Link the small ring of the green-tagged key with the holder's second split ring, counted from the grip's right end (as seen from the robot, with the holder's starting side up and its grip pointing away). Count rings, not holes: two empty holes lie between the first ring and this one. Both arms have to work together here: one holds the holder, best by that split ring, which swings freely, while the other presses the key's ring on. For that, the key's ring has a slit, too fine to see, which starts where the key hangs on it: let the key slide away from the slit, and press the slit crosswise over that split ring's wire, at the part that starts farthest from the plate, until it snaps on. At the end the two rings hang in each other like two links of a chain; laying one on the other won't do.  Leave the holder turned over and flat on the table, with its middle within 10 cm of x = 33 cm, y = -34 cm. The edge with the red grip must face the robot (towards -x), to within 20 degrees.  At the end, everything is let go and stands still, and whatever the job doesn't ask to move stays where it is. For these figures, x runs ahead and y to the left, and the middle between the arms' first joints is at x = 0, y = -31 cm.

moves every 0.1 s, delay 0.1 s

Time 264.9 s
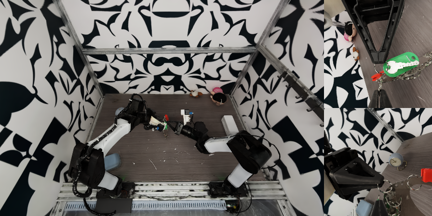C552 R508671361412500548531576557001 L499672365573558536466577446001

R500503502
R500503502
R500503502
R499503502
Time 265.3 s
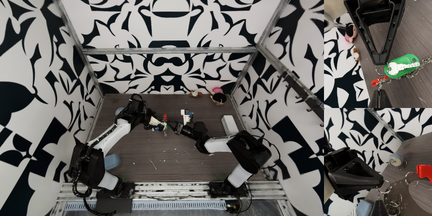C552 R508671361412500548531576557001 L500671365574557535466577446001

R499502501
hold
R500498501
hold
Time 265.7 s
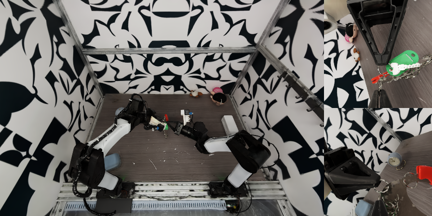C552 R508672362413500549532577556001 L500671365574557535466577446001

hold
hold
hold
hold
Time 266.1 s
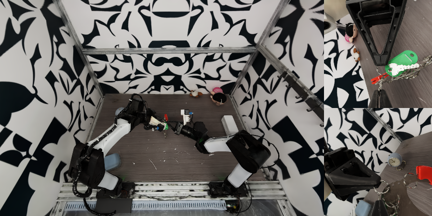C552 R508671362413500549531577556001 L500671365574557535466577446001

hold
hold
hold
hold
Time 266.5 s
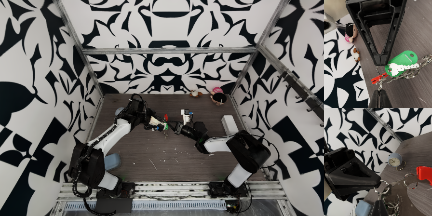C552 R508671362413500549531577556001 L500671365574557535466577446001

hold
hold
hold
hold
